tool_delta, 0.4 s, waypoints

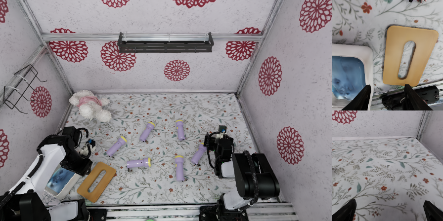R 278 812 507, 11 34 93, 99 -1 -12, 94. L -369 791 309, 1 100 1, 93 0 -36, 54. Camera 887, 1 77 64, 100 -1 0

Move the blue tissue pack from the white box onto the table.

L461411497499496509535
